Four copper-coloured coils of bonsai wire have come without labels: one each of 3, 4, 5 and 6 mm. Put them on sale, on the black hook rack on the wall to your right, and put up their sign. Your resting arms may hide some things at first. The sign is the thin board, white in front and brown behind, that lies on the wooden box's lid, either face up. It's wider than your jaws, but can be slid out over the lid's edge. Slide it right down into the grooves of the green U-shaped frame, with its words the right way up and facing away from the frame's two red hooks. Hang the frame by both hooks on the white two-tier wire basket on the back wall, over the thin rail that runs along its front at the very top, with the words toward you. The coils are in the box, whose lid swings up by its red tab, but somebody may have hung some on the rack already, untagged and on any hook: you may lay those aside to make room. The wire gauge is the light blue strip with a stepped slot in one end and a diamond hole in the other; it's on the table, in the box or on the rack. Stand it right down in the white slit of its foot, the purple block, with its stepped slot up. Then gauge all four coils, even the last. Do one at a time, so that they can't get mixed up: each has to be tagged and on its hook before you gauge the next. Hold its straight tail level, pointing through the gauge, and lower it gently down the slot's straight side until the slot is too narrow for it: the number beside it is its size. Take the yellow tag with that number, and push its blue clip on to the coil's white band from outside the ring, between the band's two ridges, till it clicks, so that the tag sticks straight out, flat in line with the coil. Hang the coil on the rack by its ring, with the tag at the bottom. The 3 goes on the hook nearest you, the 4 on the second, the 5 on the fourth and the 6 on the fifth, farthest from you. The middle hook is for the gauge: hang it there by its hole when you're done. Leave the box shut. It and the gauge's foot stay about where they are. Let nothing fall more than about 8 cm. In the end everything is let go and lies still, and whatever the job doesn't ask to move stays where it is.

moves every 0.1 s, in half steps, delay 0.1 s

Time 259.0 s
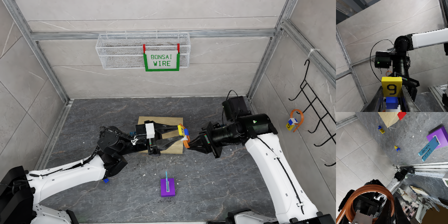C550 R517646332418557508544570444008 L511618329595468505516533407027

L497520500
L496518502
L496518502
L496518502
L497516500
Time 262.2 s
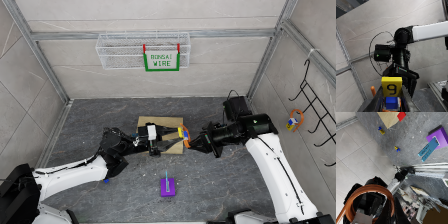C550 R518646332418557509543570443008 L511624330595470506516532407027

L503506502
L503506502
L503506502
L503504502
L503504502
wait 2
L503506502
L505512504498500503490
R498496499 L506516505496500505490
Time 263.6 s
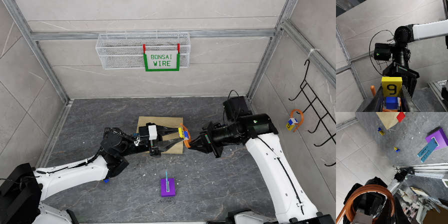C550 R518647332419558509543570443008 L511625331596471506515532406027

R491482495503496510494 L511538512488500511490
R491482495503496510494 L511538512488500511490
R491482495503496510494 L511538512488500511490
R491482495503496510494 L511538512488500511490
R491482495503496510494 L511538512488500511490
R491482495504496508494 L510536510490500510490
R491482495504496508494 L508530506491500508490
R491482495504496508494 L506528505491500508490
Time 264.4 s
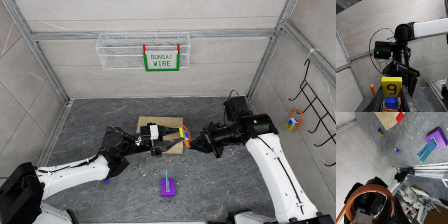C550 R518647332419558509543569442008 L512626332596472506515531406027

R491482495504496508494 L506528505491500508490
R491482495504496508494 L506528505491500508490
R492482497504496508494 L506526505494500508490
R492482497504496508494 L505524504494500508490
R492482497504496508494 L505524504494500508490
R492484497504496508494 L505524504494500508490
R492484497504496508494 L505524504494500508490
R492484497505496507494 L505524504494500508490
R494486498503496505494 L506524505494500508490
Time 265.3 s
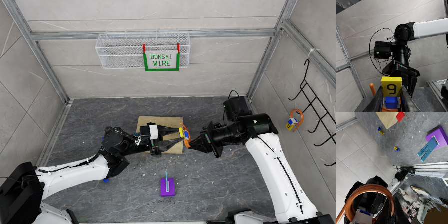C550 R518646332418556508542570442008 L512626332596472506515531406027

R497490500 L506526505494498508490
R497492500 L506526505494498508490
R498492499 L506526505494498508490
R498492499 L506528505494498508490
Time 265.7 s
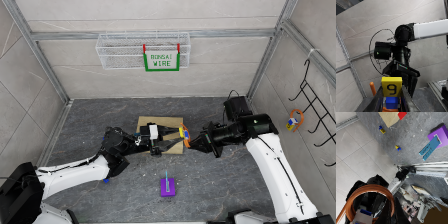C550 R517646332417556508542570442008 L512625331596471506515531406027

R500494500 L506528505493498509490
L508530506493500509490
L508532506491500511490
L508534506491498511490
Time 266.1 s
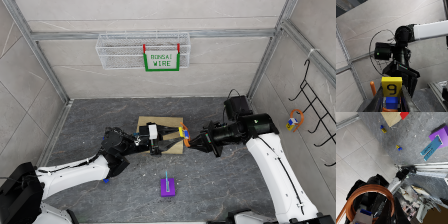C550 R517645332417555509542572444008 L511624331595470506516531406027

L508536506491498511490
L508536506491498511490
R503508500497502498494 L506530505494498511490
R506514502497504495494 L505524504495500509490
R508518503495504493494 L505520504497500508490
R508518503495504493494 L504514501498500506490
R508518503495504493494 L503508500499500504490
R508518503495504493494 L501504498500500503490
R508518503495504493494 L501504498
R506516502495504493494 L501506498
R506516502495504493494 L501504498
R506516502495504493494 L501504498
R506516502495504493494 L501504498
R506516502495504493494 L501504498
R506516502495504493494 L501504498
R506514502497504495494 L501504498
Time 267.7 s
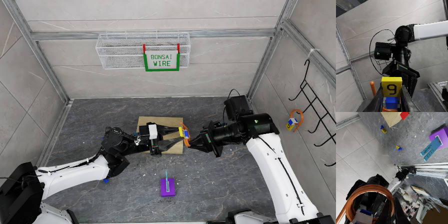C550 R518645332418556509542571444008 L512625331595471506515531406027

R503512502497502495494
R503508502
R502506501 L498496496
R500504503 L497494498
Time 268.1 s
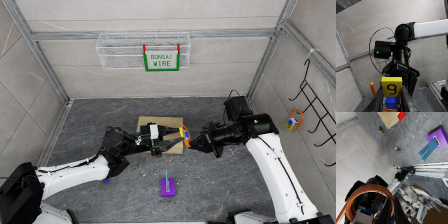C550 R518646332418557509543570443008 L512626332596472506515530406027

R500504503 L497494498
R500504503 L497494498
L497494498
L497494498
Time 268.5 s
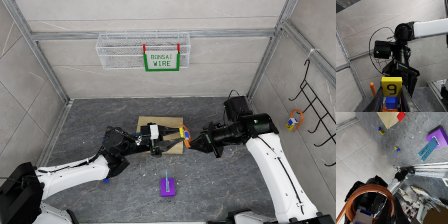C550 R518646332419557509543570443008 L512626332596472506515530406027

L497494498
L497494498502500497514
L497494498502500497509
L497496498501500498508
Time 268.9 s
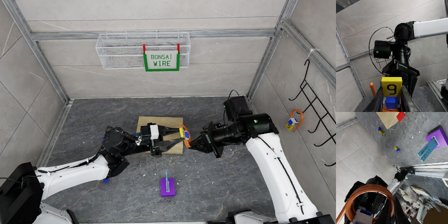C550 R518646332418557508543570443008 L512630332597477507514528405037

R503504502 L494464495510500487500
R503502502 L493460492510500487500
R503502502 L493460492510500487500
R503502502 L493460492510500487500
R503502502 L492462494510500487500
R503502502 L472468493510500487500
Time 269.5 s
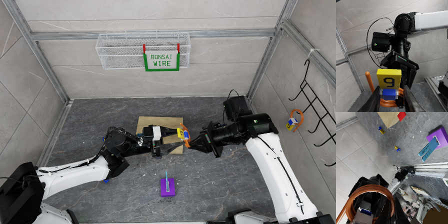C550 R518646332418557509543570443008 L512630332597476507514529405036

R503504502 L454478494507500491500
R503504500 L431498491502498494500
R503504500 L412516489498496499500
R503504500 L424514483
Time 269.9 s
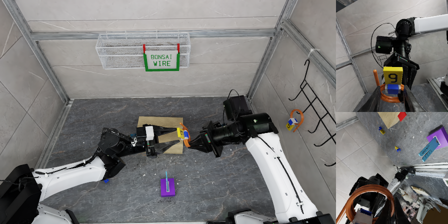C550 R518646332418557509543570443008 L504630333596474510518530406036

R523524510501504486494 L452520490490492503500
R541546522501508473494 L477528497482484506500
R546550526502508468494 L486536504480482509500
R559552532502510458494 L490548515472474513500
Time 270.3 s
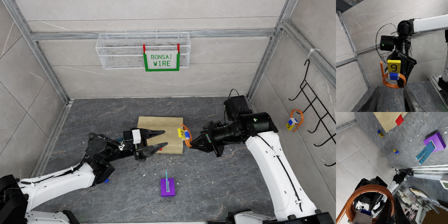C550 R521650335423562511546567442008 L498632332595475516523527406036

R568546533504510453494 L491560521466466517500
R580540538505510445494 L490572523463462521500
R585540537503512441494 L486576527461458523500
R590538535502512440494 L484578533461454523500
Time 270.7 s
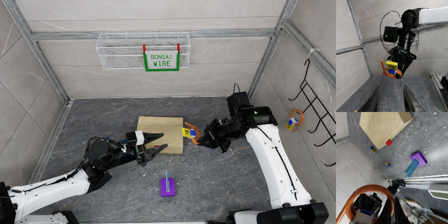C550 R530654342438577517557558442008 L498638334593484532535516408036

R591536534501512437494 L484584533460454525500
R595530535501512437494 L482586532459454523500
R595526535501514437494 L478582531459454523500
R598524534501514437494 L475578529460454522500
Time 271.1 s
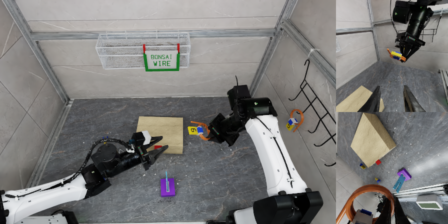C550 R541658348462590521568543440008 L497648338586502552552504414036

R600522535500516436494 L473570527461452520500
R600518535500516436494 L473558527465452518500
R601514537502516436494 L475552529466452517500
R602510535502516436494 L476558530465454518500
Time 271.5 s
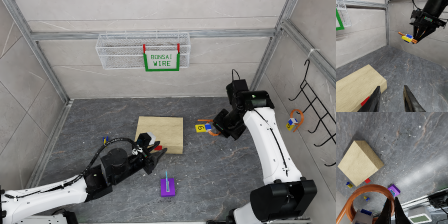C550 R552660355488596524574525437008 L495657341572520566568496427036

R604506536504516434494 L478568528464454520500
R603502541505516435494 L476570524463454521500
R603498544507518434494 L475570521463454521500
R604494546507518434494 L472568519463454521500
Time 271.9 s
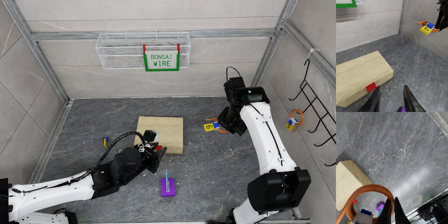C550 R564662360515596524574505433008 L494666345555538574582492443036

R605488548508518432494 L469570519463454521500
R605486548509516433494 L468572515463454521500
R606482546511518432494 L467572512464454523500
R606478546511518432494 L465572508463454524500
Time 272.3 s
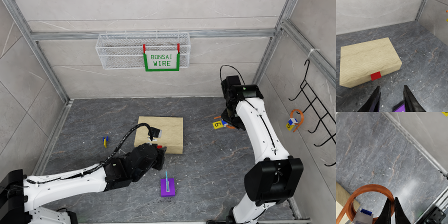C550 R576662368540588525570488430008 L493674349536555575592491462036

R606476543509518431494 L464572507463454524500
R606476543507518429494 L459572506463454527500
R606474540509520428494 L455574505463454527500
R604470539507520427494 L457572509470464525500
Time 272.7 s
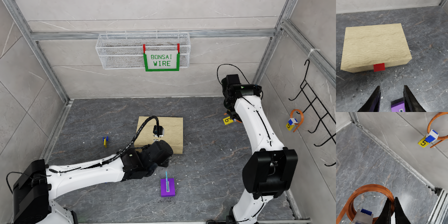C550 R588660375563573526561474426008 L493683351518570569598493482036

R601470537507520427494 L455568518478472521500
R601462537507520427494 L457564525489482517500
R598454534507520427494 L468558528493490512500
R595438535507522429494 L478540518495494509500
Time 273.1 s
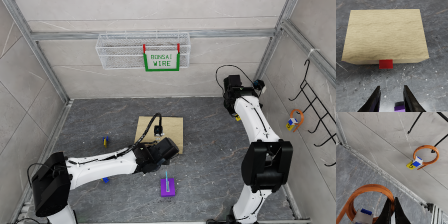C550 R601659382582552524549460422008 L490692355507575565600498493036

R586428530508522432494 L483530509497496508500
R568434521508520445494 L484524498495500509500
R562448506506518457494 L484522495495500509500
R558460498505516468494 L482522494495500509500
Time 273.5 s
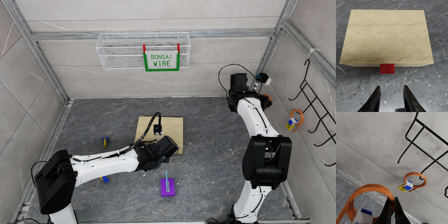C550 R611652389592531523536452420008 L490693357506575566600497494036

R557472492504514475494 L482522494495500509500
R543476488505514481494 L482522494495500509500
R536480487507512485494 L485516496497500508500
R528482487506512489494 L490510497497500508500
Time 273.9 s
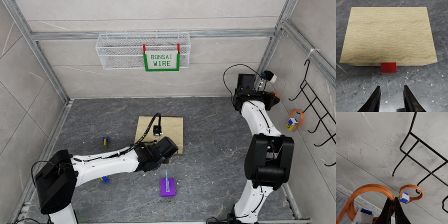C550 R617650390594525522532449420008 L488695357505576565600499494036

R528488484506512492494 L492506497
R529492482506512492494 L495502496
R528494484506510492494
R526498487505510494494
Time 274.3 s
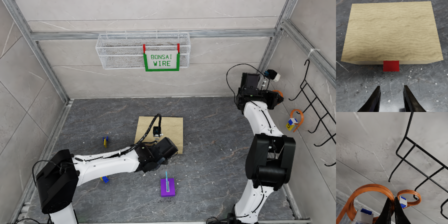C550 R621649389595523520529449419008 L487696356503577564600501494036

R526498487505508497494 L502496501
R519496489507508495494 L503494502
R513498490507508495494 L503494502
R507498491507508495494 L503494502
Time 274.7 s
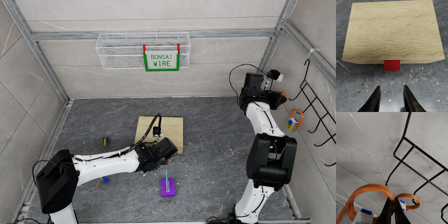C550 R623648389595522520529449419008 L487696356502577563600502494036

R506500489505508497494 L503494502
R506502489505508497494 L503494502
R506502489505508497494 L503494502
R504502488505508497494 L503496502
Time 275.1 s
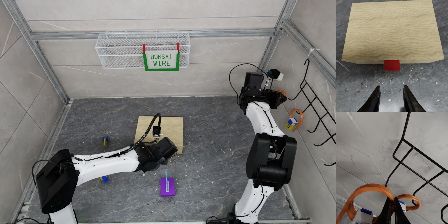C550 R623648389595522520529449419008 L487696356503577564600501494036

R504500488504508498494
R506498489504506498494
R503496492504504498494
R502498494
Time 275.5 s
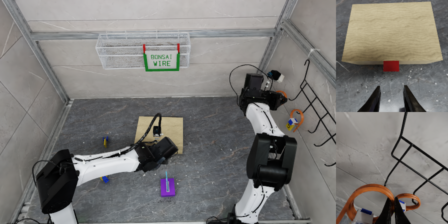C550 R624649388596520518526450418008 L488695356503577564600501494036

R500496497
R498496499
R498494499
R498496499
R500496500
R498496499
R498496499
hold
R498496499
hold
R517496501499500502494 L500512510501500498520
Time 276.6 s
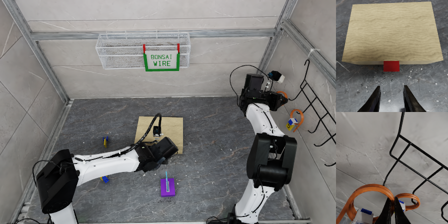C550 R624649388596520517525450417008 L487695356503577564600501494036

R536498500 L500524523501500498520
R551498500499500504494 L500536533501500498511
R557496505498496506494 L497546536
R543498514498494506494 L498542529
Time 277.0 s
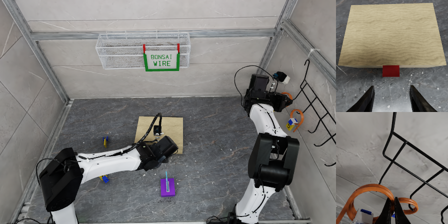C550 R631650385597521514523450417008 L488699361502576565600501496055

R528498520499492504494 L501536518
R514502524499492502494 L500530513
R509508525498492503494 L501530511
R507518523499494502494 L500532510
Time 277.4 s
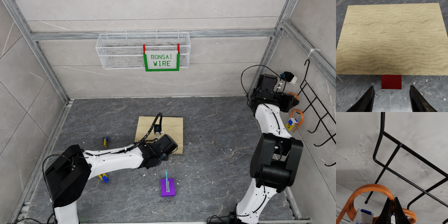C550 R634649385596522515525450417008 L488701364502575566600501496055

R507528521 L501532506496504499500
R507534521 L500530503496504499500
R505538519496496502494 L500524500494504498500
R504542518493496502494 L498520496494504498500
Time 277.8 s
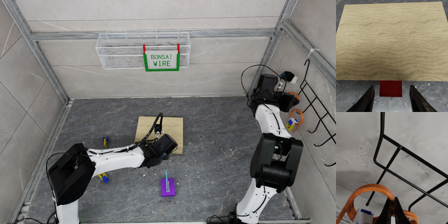C550 R634649386596522516525452416008 L488704366502575566600502496055

R505542517493496502494 L497518495494502498500
R505544517493496502494 L498516493494502498500
R505546517493496502494 L498516493494502498500
R505544517493496502494 L498516493494502498500
